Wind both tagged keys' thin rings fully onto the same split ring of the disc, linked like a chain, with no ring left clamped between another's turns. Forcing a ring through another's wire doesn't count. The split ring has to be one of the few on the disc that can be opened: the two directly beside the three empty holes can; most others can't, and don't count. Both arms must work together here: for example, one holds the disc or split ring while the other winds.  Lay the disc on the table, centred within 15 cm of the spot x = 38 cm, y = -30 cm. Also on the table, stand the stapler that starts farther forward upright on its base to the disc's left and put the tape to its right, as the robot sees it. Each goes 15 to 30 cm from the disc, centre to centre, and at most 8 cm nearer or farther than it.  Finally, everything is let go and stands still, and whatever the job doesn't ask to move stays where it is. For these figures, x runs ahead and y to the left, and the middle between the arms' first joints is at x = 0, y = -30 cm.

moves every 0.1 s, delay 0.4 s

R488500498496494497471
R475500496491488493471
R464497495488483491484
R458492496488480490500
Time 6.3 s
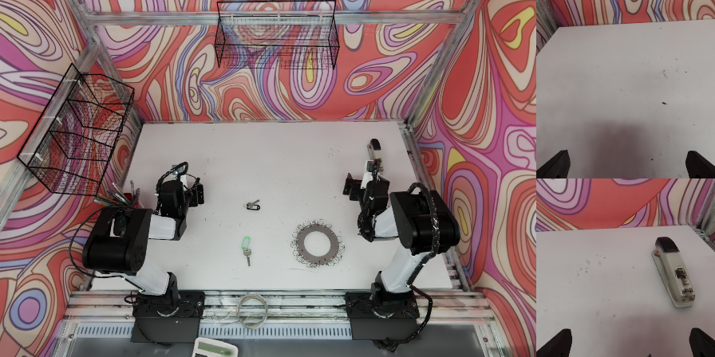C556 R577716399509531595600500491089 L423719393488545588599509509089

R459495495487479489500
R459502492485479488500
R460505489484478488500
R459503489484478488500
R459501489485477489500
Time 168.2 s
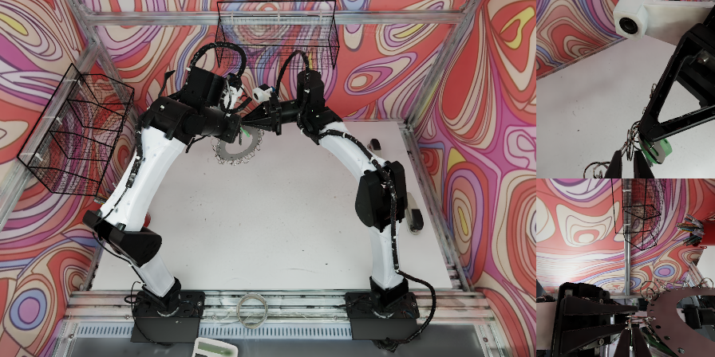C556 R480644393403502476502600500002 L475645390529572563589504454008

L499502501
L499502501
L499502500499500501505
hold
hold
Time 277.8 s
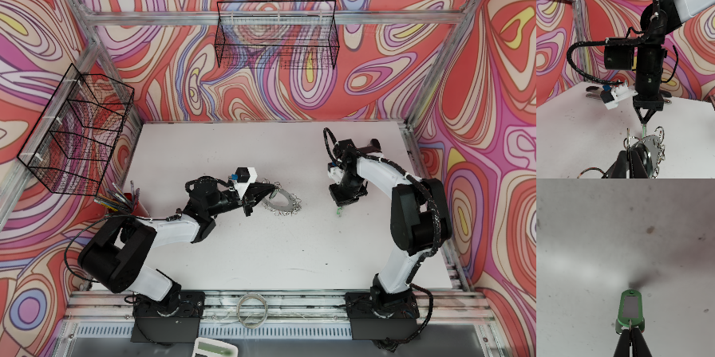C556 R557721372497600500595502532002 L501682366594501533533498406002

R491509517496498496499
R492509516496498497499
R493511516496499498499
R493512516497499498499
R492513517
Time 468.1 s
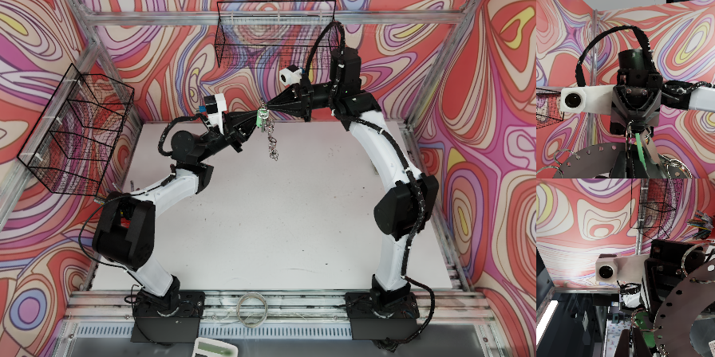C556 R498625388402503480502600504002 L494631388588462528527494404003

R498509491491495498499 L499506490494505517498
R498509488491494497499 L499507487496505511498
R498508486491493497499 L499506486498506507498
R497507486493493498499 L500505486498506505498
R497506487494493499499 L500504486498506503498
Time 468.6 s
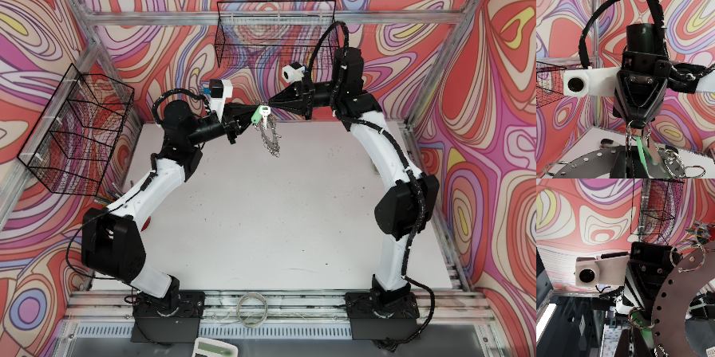C556 R499626390401502484501600506002 L493630390594487531530492405003

R497505487495493499499 L500504487498506503498
R497506487495493499499 L500504487498506502498
R497505487495493499499 L500503487498506502498
R498504488496493500499 L501503488499507501498
R498504488496493500499 L502503488499507501498
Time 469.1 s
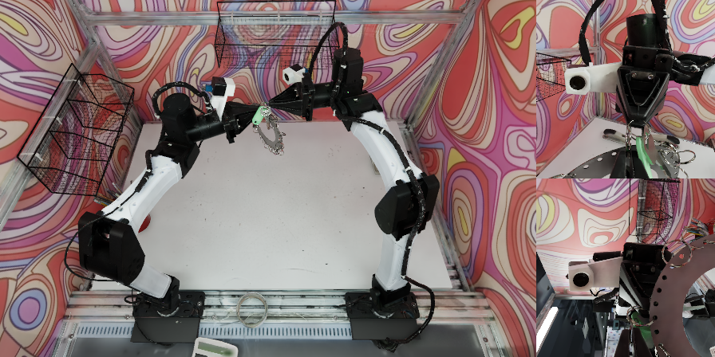C556 R499627390401503484503600502002 L493631390595493532531493405002

R498504488496493500499 L502502489499507501498
R499504488496494500499 L502502488500507501498
R499503488497494500499 L503502488500507501498
R499503488497494499499 L503501488500507501498
R500501487497494499499 L504500488501506500498
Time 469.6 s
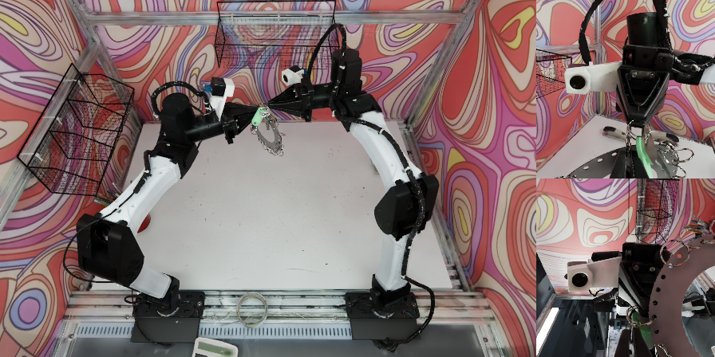C556 R498627390401503484503600501002 L492631389594494532532492406002

R500501488497494500499 L504499489501506500498
R500502490498495500499 L504500491501505500498
R500502491498495500499 L503501493500504500498
R500502492498496500499 L503501494500503500498
R500502493498497500499 L503501495
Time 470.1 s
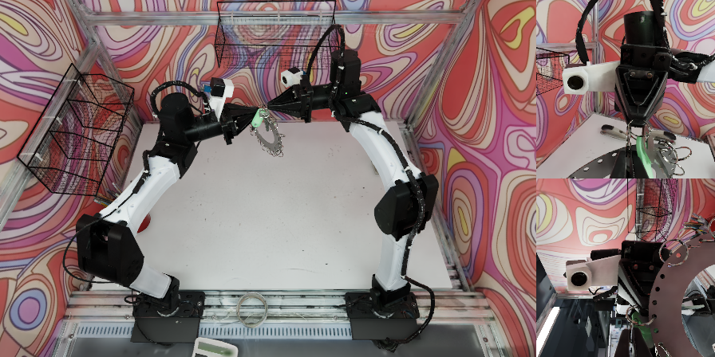C556 R498627389402503482503600500002 L492632389595495531530492405002

R499502494498497500499 L503501496
R499502495498498499499 L503501496
R499502495498498499499 L503501497
R499502495 L502501497
R499502496 L502500498
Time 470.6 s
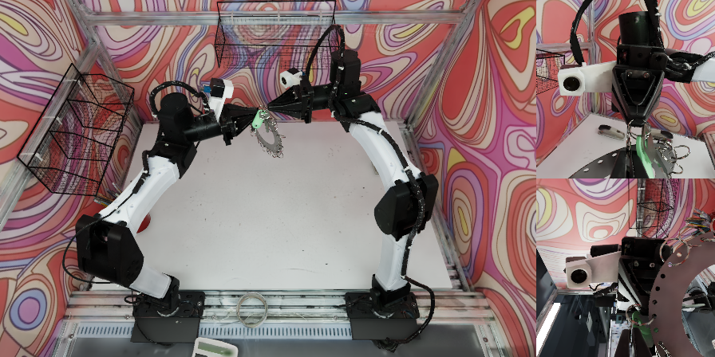C556 R498627388402503480503600500002 L492632388596495528528492404002

R499501497 L502500499
R499501497 L502500499
R499501497 L502500499
R499501497 L502499499
R499500497 L502499500
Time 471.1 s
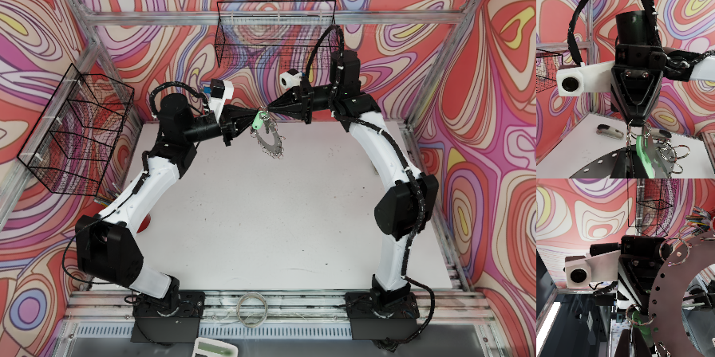C556 R498628388402503479503600499002 L492632387596495528527492404002

R499500498 L502499500
R499500498
R499500498
hold
hold
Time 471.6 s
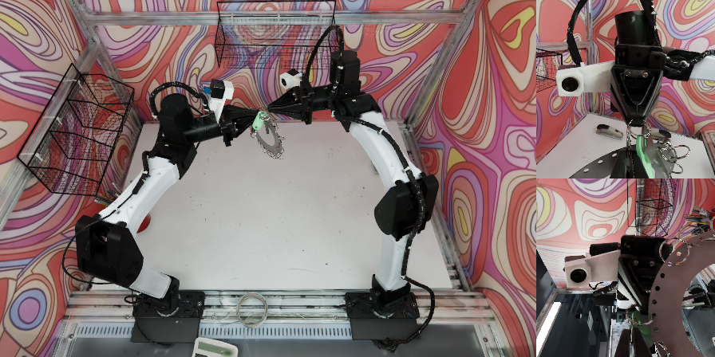C556 R498628387402503479504600499002 L492632387596496527527492404002

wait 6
L500499501501500497499
L500499501502499495499
L500498501503499493499
L500497501503499491499
L499497501503499490499
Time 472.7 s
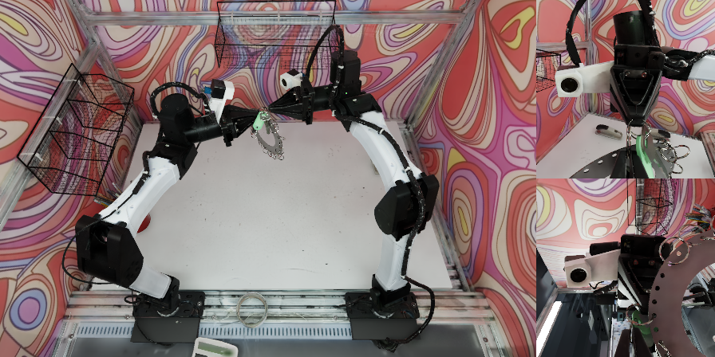C556 R499628387402503478504600498002 L492632387596495527527492404002

L499496501504499490499
R499501502 L499495502504499490499
R500501503 L499495503504499489499
R500502504 L499495504504498492499
R500503504 L499495504503498494499
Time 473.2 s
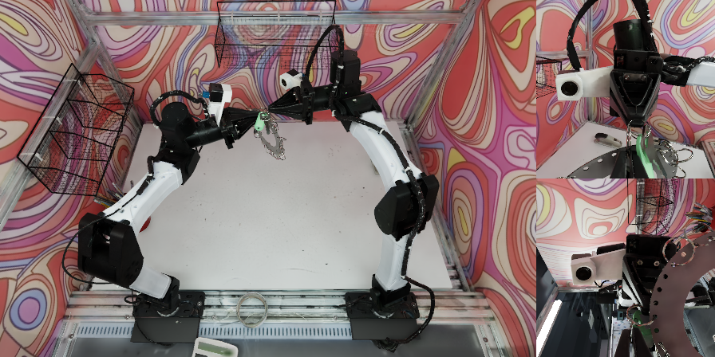C556 R499627387403503477503600498002 L493632386595487527526491404002

R500503504 L498496504502498496499
R499503505 L498497505502497497499
R499505506 L498498506501497497499
R499506507 L498499507501497497499
R499506507 L498500507501497498499
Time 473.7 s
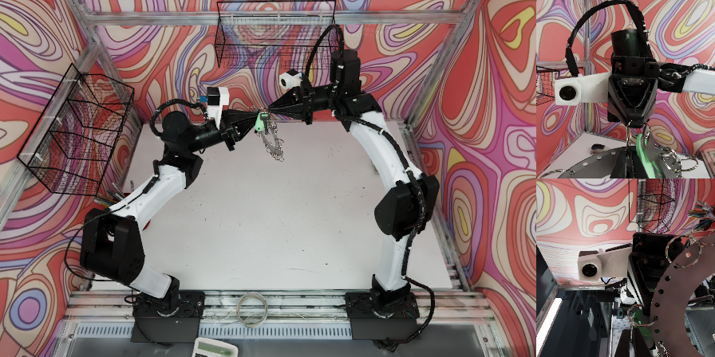C556 R499627386403503477503600499002 L493632385595480526524492403002

R499506507498502499499 L498500507500497498499
R499506507498502499499 L498500506500497499499
R499507506498502499499 L498500506500497499499
R499507506497502499499 L498500506500497499499
R499507506497502499499 L498500505499497499499
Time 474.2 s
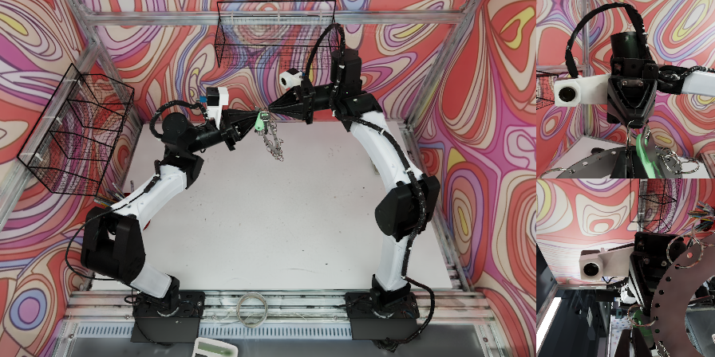C556 R499626386403503477503600500002 L493631385594478525524493403002

R499507506497502499499 L498500505499497499499
R499508506497502499499 L498501505499497499499
R499508505497502499499 L498501504
R499508505497501499499 L498501503
R500507504496501498499 L499500503
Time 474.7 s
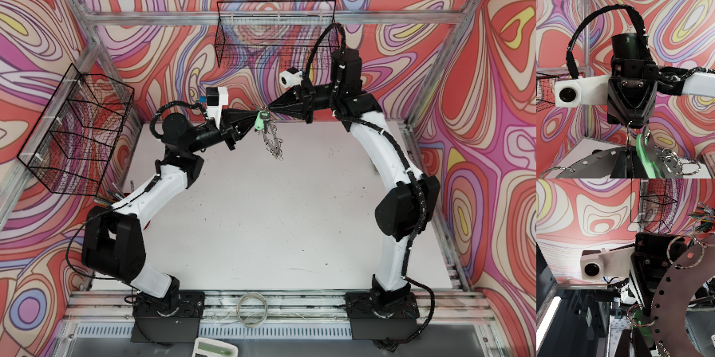C556 R499626386403502477502600501002 L493631386594477525524494403002

R500506504497501498499 L499500502
R500506504497501499499 L499500502
R499508504497501499499 L498501503
R499509505497501499499 L498502503
R499508504497501499499 L498502502
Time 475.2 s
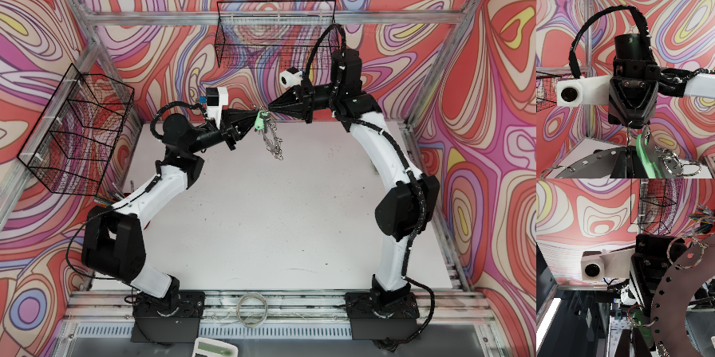C556 R499626386403502478502600501002 L493631386594476526525493403002

R499508504497501499499 L499501502
R499508503497501499499 L499501502
R500508503497501499499 L499501501
R500508503497501499499
R500507503497500499499
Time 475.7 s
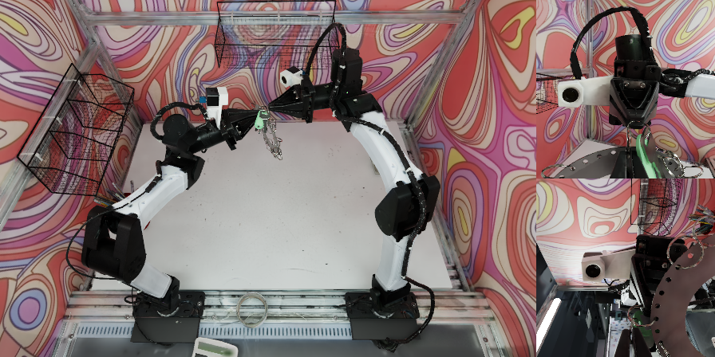C556 R499626386402502478502600501002 L493631386593476527526494404002

R500507502497500499499
R500506502497500499499
R500506502497500499499 L498499500499500502499
R500506502497500499499 L497498500499500503499
R500506502497500499499 L497498499499501504499
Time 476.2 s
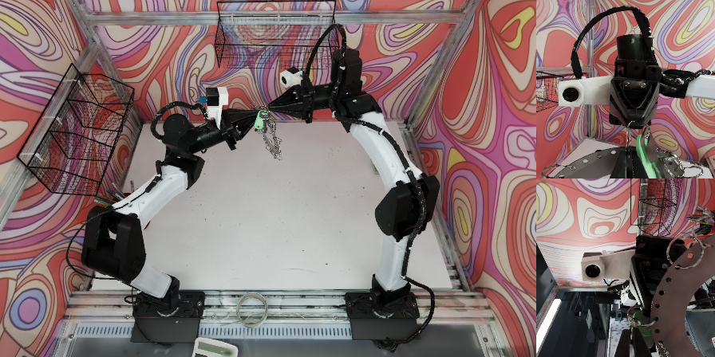C556 R499626387402502478502600501002 L493631386593476527526493404002

R500506502 L496496499498501505499
R500505501 L496495497498501506499
R500505500 L495495496498501507499
R500505499 L495495496499501505499
R500505499 L496495496499502504499
R500505499 L496495496500502503499
R500505499 L496495496
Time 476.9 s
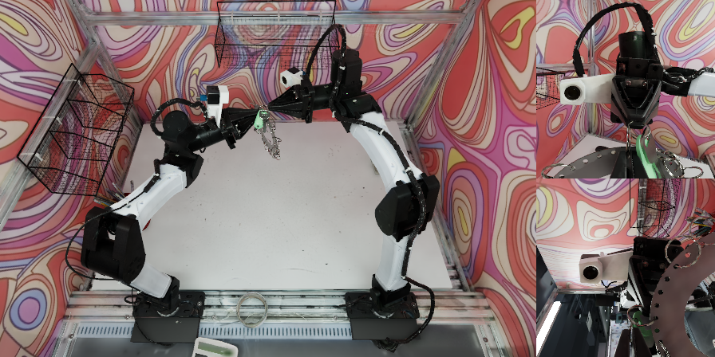C556 R498626387402503480503600500002 L493631387594479528527492404002

R500505499 L496495495
R500505499 L496495495
R501505499 L497495496
R502505499 L498495496
R502505499 L498495496
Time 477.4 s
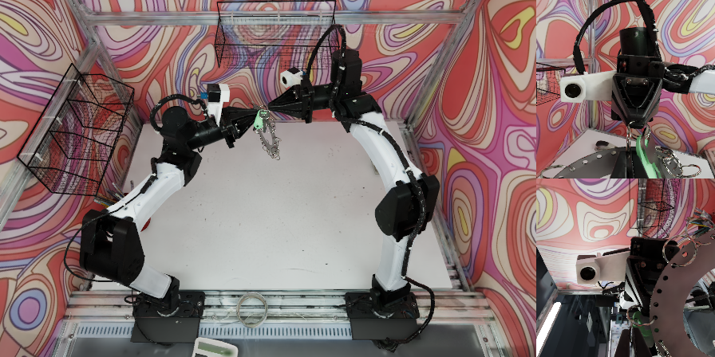C556 R498627388402503480503600500002 L492631387594483528527491404002

R502504499 L498495496
R501504499 L498494496
R501504499 L498494496
R502504499 L499494496
R502504499 L499494496
